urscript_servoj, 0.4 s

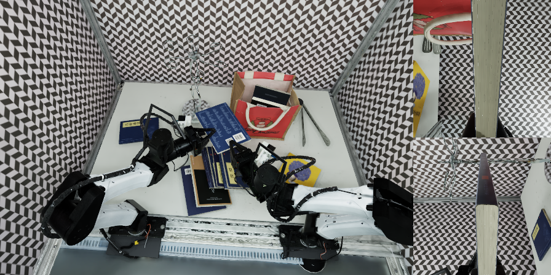R joints 69 70 25 45 40 90, 225 -17 236, 87 49 -1, -1 0 -100, 8. L joints -32 67 23 44 25 -89, 271 54 236, 55 -84 -1, 1 0 100, 8. Camera -170 45 867, 55 3 -83, 6 -100 0
servoj([1.2105, 1.2154, 0.4332, 0.7870, 0.6939, 1.5672]) # right
rq_move(233) # right
servoj([-0.5569, 1.1667, 0.4043, 0.7660, 0.4359, -1.5556]) # left
rq_move(233) # left

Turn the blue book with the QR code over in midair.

servoj([1.2108, 1.2191, 0.4335, 0.7899, 0.7013, 1.5599]) # right
rq_move(255) # right
servoj([-0.5395, 1.1327, 0.3667, 0.7367, 0.4762, -1.5520]) # left
rq_move(129) # left
